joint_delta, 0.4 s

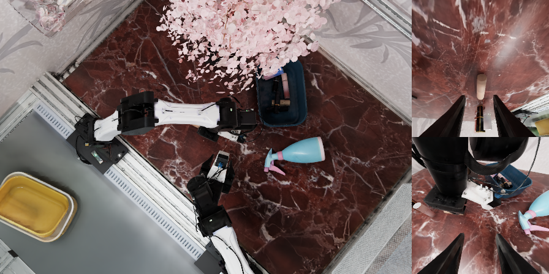R joints 69 67 29 -4 37 28, 204 -58 124, 77 34 -53, 40 -92 0, 56. L joints -45 124 100 -77 -6 26, 272 55 59, -6 22 -97, -95 -30 -1, 47. Camera 83 -92 1336, 12 10 -99, 67 -74 1

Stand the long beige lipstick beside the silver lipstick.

R497486506472505504499 L502504498481494513499
